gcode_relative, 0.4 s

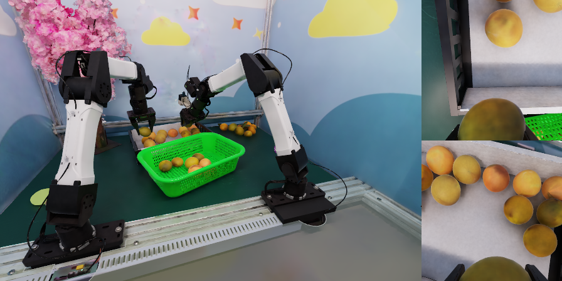R 490 -51 130, 59 28 -75, 45 -89 2, 52. L 409 148 139, 13 -3 -99, 21 -98 5, 49. Camera -402 90 432, 88 -26 -40, -28 -96 0

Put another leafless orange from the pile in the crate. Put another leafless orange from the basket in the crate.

T1 G91 G1 X-0.6 Y10.8 Z-1.8 A-0.1 B-1.0 C1.6 S46.4
T2 G91 G1 X3.4 Y1.1 Z-5.3 A0.0 B-0.4 C0.1 S43.3
